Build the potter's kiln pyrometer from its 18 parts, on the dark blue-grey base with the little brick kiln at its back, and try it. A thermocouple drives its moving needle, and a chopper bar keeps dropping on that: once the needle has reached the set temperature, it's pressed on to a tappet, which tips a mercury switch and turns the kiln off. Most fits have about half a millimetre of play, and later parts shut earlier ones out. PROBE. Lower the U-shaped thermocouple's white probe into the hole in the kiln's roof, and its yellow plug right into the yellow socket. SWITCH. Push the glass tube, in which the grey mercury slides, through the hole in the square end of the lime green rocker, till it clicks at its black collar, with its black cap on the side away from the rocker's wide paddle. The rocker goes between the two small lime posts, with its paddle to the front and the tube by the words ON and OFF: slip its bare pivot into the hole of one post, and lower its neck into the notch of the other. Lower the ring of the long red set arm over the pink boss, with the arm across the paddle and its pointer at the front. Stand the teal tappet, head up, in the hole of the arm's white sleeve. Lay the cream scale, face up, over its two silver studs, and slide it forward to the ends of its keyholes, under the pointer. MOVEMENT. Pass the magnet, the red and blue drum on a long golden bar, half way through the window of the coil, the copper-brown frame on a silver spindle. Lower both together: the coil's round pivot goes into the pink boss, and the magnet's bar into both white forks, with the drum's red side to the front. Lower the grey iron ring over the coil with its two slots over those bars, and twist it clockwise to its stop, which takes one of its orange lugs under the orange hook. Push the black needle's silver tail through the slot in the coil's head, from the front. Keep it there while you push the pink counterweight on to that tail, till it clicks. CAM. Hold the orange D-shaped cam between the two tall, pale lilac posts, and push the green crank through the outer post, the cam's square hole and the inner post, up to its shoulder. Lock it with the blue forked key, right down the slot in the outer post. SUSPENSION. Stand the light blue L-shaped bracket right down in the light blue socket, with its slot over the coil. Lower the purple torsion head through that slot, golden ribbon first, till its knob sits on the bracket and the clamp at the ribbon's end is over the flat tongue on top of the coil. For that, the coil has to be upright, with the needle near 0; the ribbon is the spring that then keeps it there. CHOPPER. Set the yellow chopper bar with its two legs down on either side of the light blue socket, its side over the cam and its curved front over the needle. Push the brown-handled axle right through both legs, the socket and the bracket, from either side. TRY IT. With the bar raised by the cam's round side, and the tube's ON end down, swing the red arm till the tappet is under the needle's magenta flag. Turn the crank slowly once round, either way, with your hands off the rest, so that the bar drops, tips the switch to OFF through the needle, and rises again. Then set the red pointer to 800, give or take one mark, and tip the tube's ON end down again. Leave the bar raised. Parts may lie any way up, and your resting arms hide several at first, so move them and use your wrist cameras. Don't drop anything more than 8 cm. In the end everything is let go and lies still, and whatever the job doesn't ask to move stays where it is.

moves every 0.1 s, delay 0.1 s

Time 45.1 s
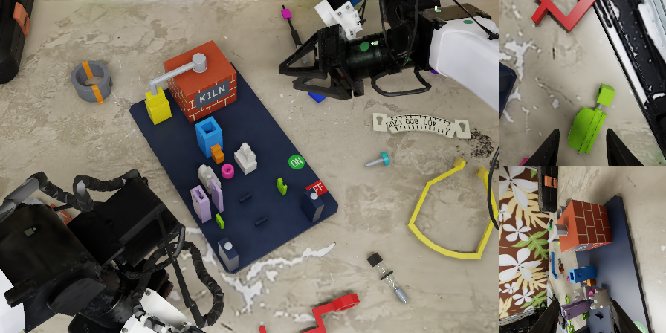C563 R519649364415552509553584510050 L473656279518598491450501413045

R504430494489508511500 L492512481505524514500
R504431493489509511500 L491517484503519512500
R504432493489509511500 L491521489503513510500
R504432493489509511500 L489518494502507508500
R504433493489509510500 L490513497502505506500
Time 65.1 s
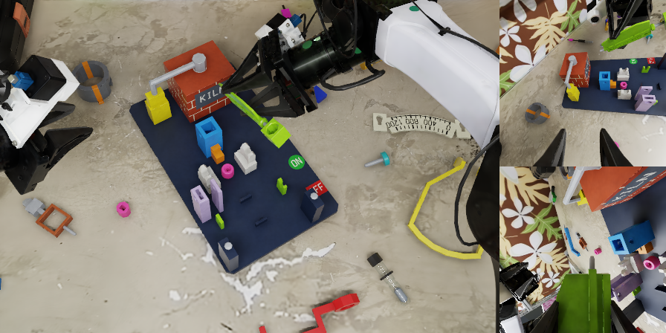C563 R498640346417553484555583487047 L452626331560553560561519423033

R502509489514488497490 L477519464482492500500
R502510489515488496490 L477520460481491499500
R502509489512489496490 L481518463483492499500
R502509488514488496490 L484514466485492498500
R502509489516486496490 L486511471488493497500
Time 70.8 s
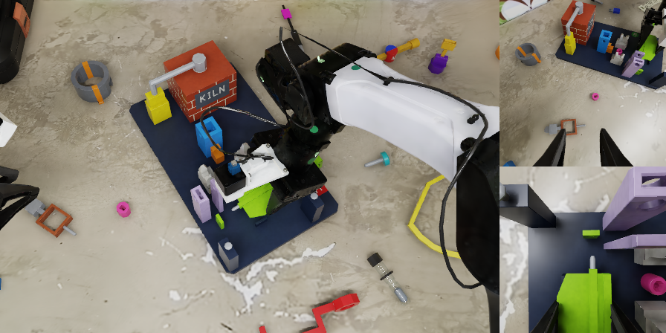C563 R508669326463590477448501586047 L437633313549568555577496436033

R520441500498508499490
R535438505501515500490
R548448501501520500490
R552454503503522500490
R542464502504519500490
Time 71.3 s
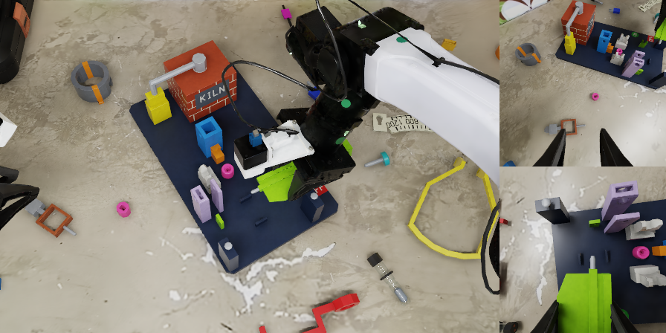C563 R517654327462590479460504592047 L437633313549568555577496436033

R538471500504518500490
R539475499505519500490
R536477499505517500490
R539476500507519501490
R539477498508520500490
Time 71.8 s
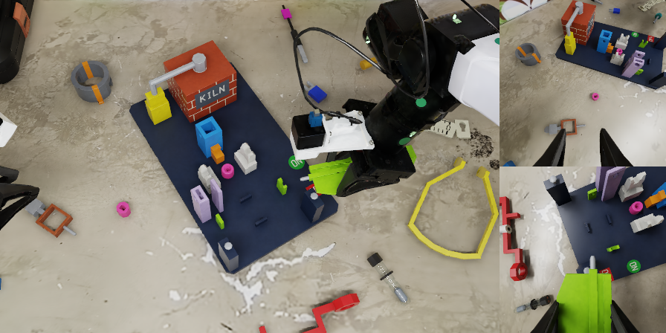C563 R533647325458590488483506598047 L437633313549568555577496436033

R535482496507518500490
R535483495507519500490
R537485494507520499490
R532488495507517499490
R533489493507519499490
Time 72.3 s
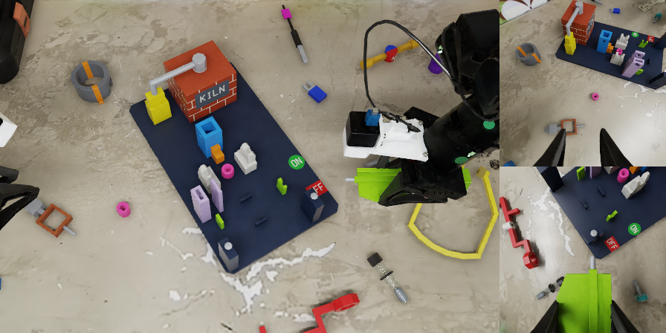C563 R546644320457590497505506600047 L437633313549568555577496436033

R535491491508520499490
R529494492507517498490
R530494491507519498490
R531497489507521498490
R526498491506516498490
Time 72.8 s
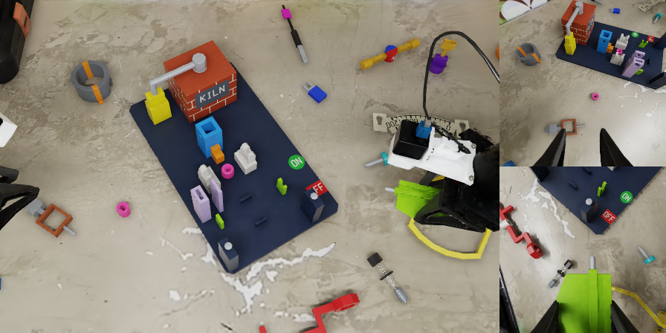C563 R559643313457590509530505595047 L437633313549568555577496436033

R527500490507519497490
R527502488507520497490
R530510480506524497490
R533511480507527497490
R529514482507527497490
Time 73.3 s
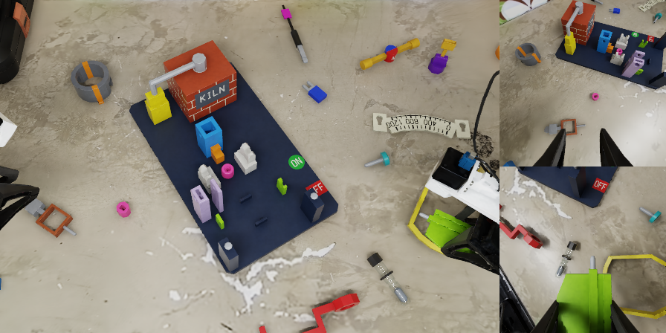C563 R569647302461590520554505584047 L437633313549568555577496436033

R528517483507527497490
R526522486507526496490
R526524488508526496490
R522528496509520495490
R519527503509514494490
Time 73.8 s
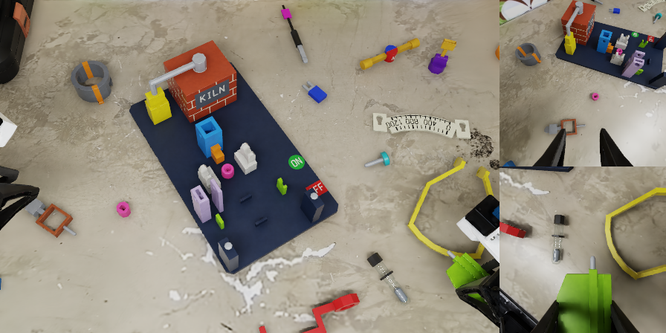C563 R577658290469589533580505560047 L437633313549568555577496436033

R516524509509509493490
R516515513509506493490
R514510513508504493490
R513506512507503494490
R511506509506502494490
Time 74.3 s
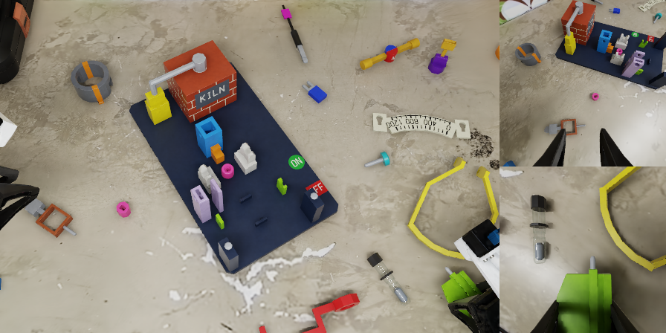C563 R578669288472589537585504553047 L437633313549568555577496436033

R510506508505502495490
R510505508504502495490
R510504508504501495490
R509504507504501495490
R509505507504501495490
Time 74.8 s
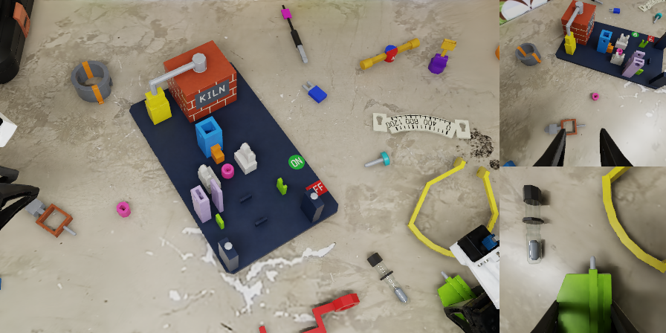C563 R578672288472589536585505553047 L437633313549568555577496436033

R509502507505501495490
R510500509505501494490
R510497510505501494490
R510497510505501494490
R510497509505502495490
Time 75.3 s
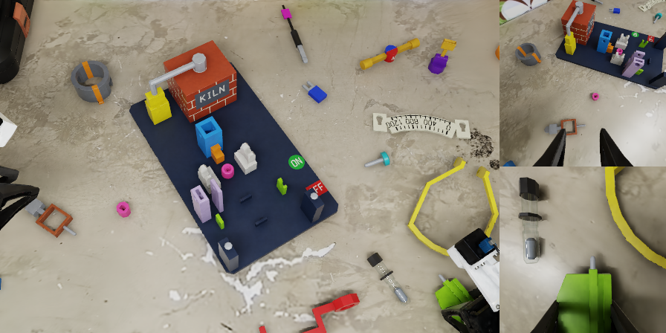C563 R578674287472589536585506553047 L437633313549568555577496436033

R510497508505502495490
R509497507504501495490
R506498505503501496490
R504499503502500498490
R502499502
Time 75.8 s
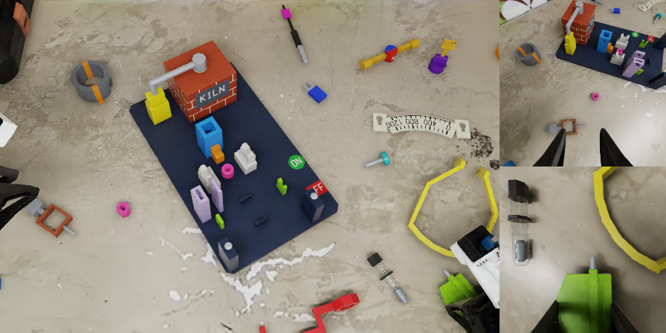C563 R580674289476589539585501552047 L437633313549568555577496436033

hold
hold
hold
R498502501502498501490
R497504503504497502490
R497506503504498502490
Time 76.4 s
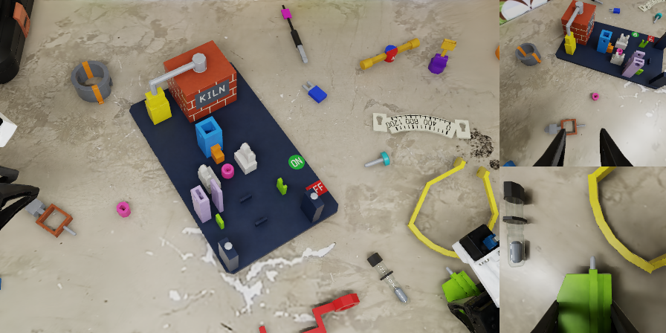C563 R581674290477589540585499552047 L437633313549568555577496436033

R496506503504498503490
R497506502503499503490
R498506501502500503490
R498506500501500503490
R500500500500500500490
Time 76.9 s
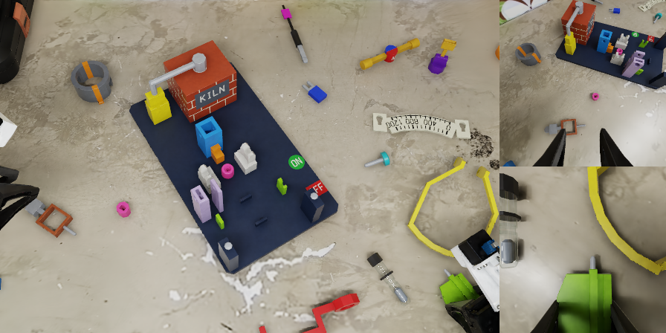C563 R581676290476587542586499552047 L437633313549568555577496436033

hold
R500499500
hold
R499500498499500500532
R497501496498499501532
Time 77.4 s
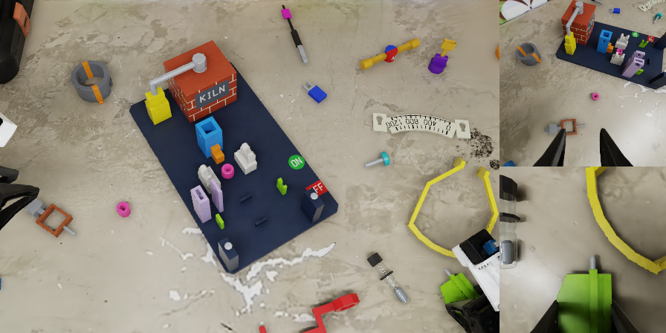C563 R581676290476587543586499551048 L437633313549568555577496436033

R499489489497499501528
R499489488497499501500
R499489491
R497493496
R496495497
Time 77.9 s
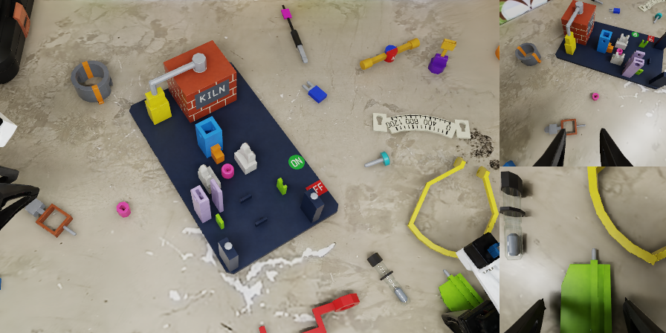C563 R582675288476588542586499551077 L437633313549568555577496436033

R497495499
R498494500
R499495501
R499496501
R498499500
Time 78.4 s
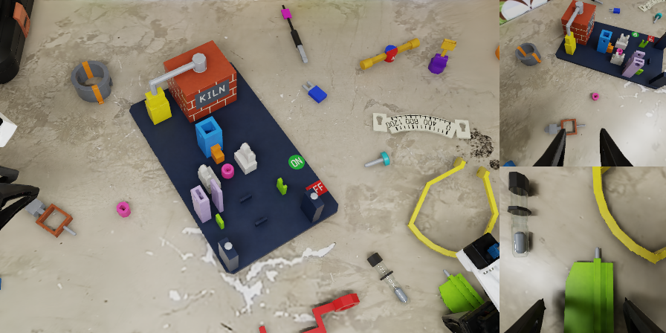C563 R581674287475588540585500553077 L437633313549568555577496436033

hold
hold
hold
hold
R502503505500503498490
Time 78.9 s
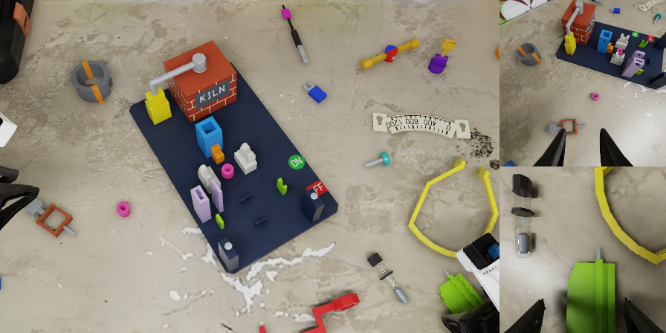C563 R581673287474588540585501553077 L437633313549568555577496436033

R504505508499505497490
R506507510499506496494
R508508508498507495500
R506509506498505495500
R503510504498503495500
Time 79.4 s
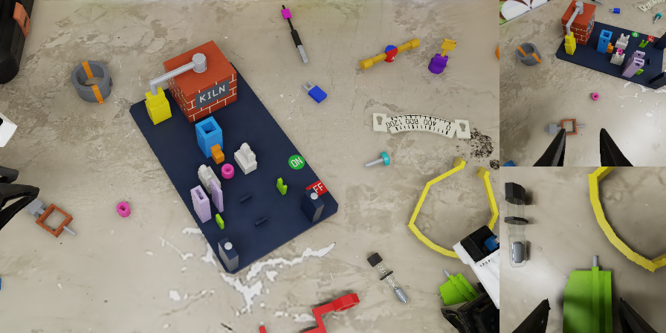C563 R580674290476588540586500551068 L437633313549568555577496436033

R500512503497501495500
R501512501497501495500
R504509500498502496500
R507506500500503496500
R506505499500503497500
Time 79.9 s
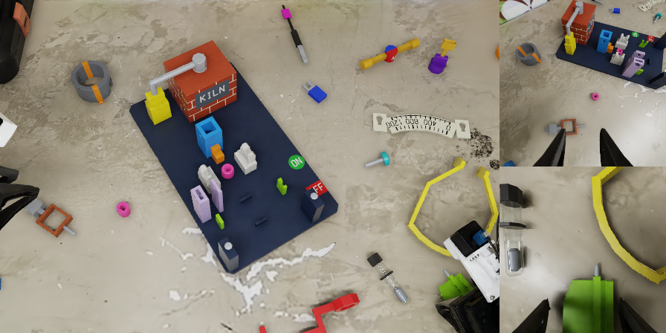C563 R579675291478589539585499552068 L437633313549568555577496436033

R505505499500502497500
R504506498499502497500
R504506498499502497500
R505506499500502497500
R504505499500502498500
R503504499
hold
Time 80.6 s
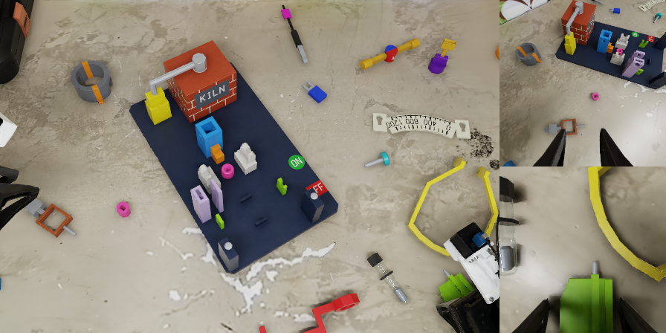C563 R580676291480590538586498551068 L437633313549568555577496436033

hold
hold
hold
hold
R499500499499500500460
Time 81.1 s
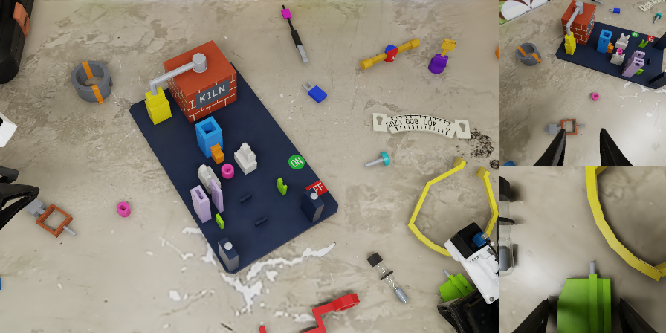C563 R581676291481590539586497551068 L437633313549568555577496436033

R499500499500500500460
R499500499500500500460
R500500499500500500460
R499500499499500500460
R499500500499499500460
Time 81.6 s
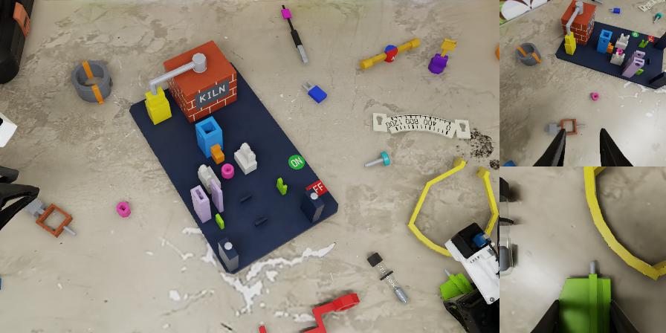C563 R581676291481590540586496550047 L437633313549568555577496436033

hold
hold
hold
hold
R498485498499499501490
R496471495498498501490
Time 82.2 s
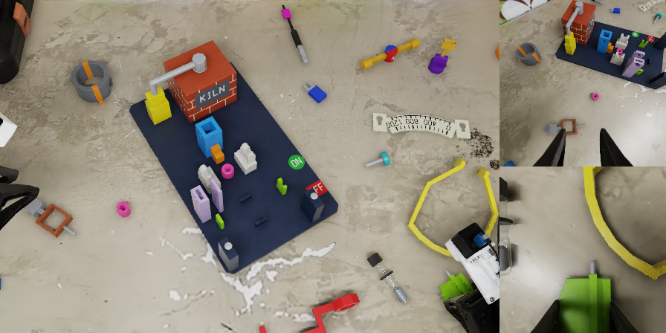C563 R581676291481590539586496550047 L437633313549568555577496436033

R492456504499490501490
R487449513500482501490
R481454519500475501490
R477462520498472502490
R476469521499472502490
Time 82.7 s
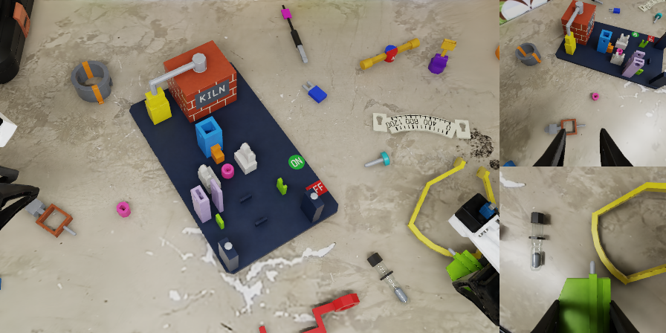C563 R578662295477591535579497561047 L437633313549568555577496436033

R476471523501472501490
R475473525502472502490
R472474526502472502490
R470478526502472503490
R467480525502472503490
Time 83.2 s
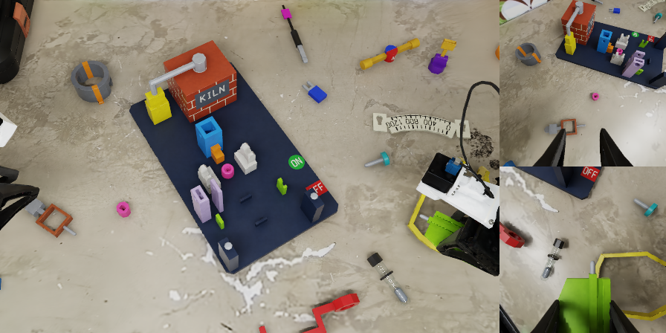C563 R568651308466592521550499586047 L437633313549568555577496436033

R465483523501472504490
R463485523501472504490
R461488521500472504490
R460490519500473505490
R471492511500481504490
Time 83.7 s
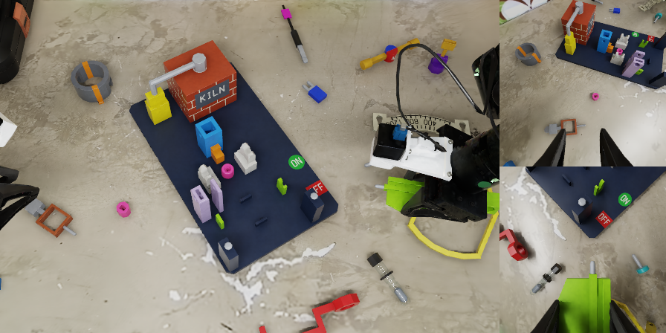C563 R554647319460592508517499598047 L437633313549568555577496436033

R470495508500481505490
R467496508499479505490
R470496508499482505490
R466500508499481505490
R465501505498480504490
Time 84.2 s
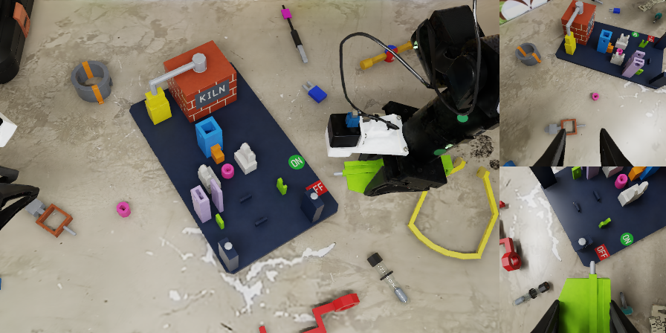C563 R542648326458591498493500600047 L437633313549568555577496436033

R467500504499482504490
R464503503498482505490
R464506500498481505490
R466504501498483505490
R463508500498482505490
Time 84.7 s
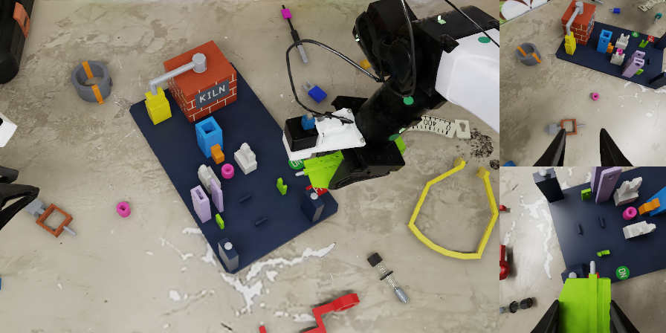C563 R530650329458590489473499596047 L437633313549568555577496436033

R463509497497482505490
R463510498498483505490
R465515496498486505490
R470518494498489505490
R474518496499492505490
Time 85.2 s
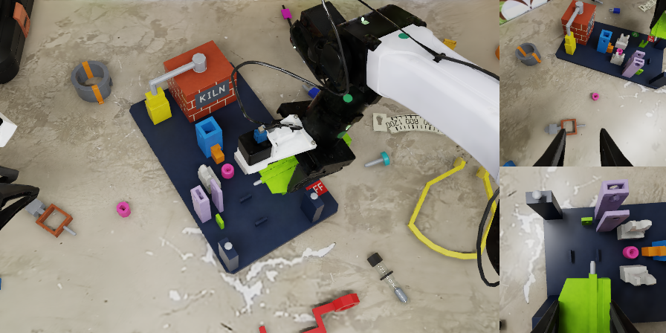C563 R515656330459589480453499588047 L437633313549568555577496436033

R476515500500494506490
R482509501501496505490
R488508499499497504490
R492508496498498503490
R494510494497499502490
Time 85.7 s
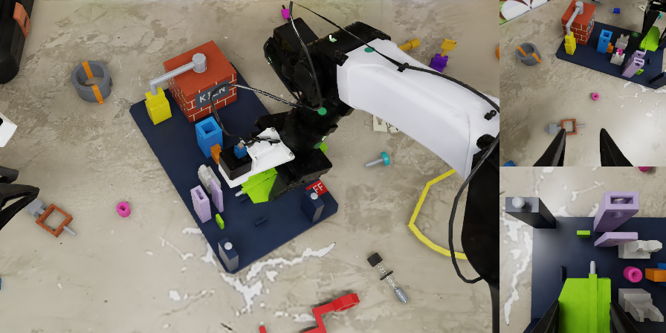C563 R508663329459589478447497585047 L437633313549568555577496436033

R495512492496499501490
R496513490495499501490
R497514490495500500490
R498514489495500500490
R498512490495501500490
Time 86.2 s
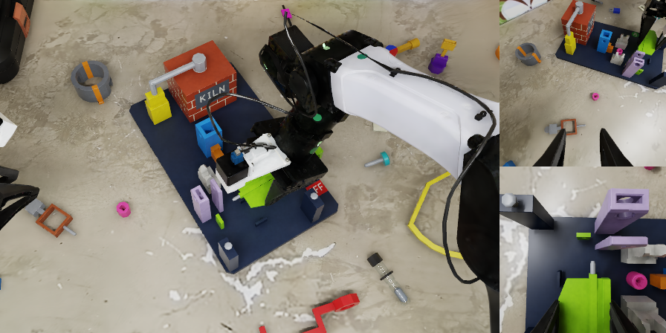C563 R507666328459589477446497584047 L437633313549568555577496436033

R498509492495500500490
R498506493496500500490
R498505494496500501490
R498504494496500501490
R499504494496500501490
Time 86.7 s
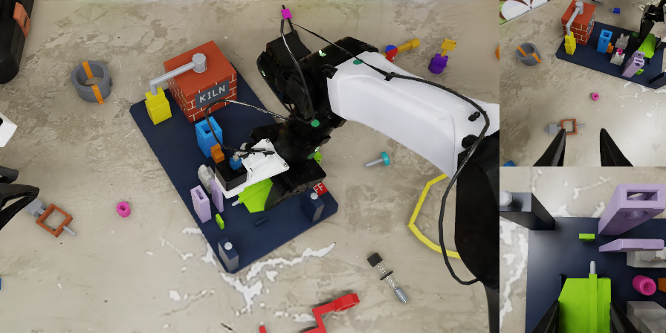C563 R507667327460589476446498584047 L437633313549568555577496436033

R499504494496500501490
R499503495497500500490
R500501496
R500500497
R501499498
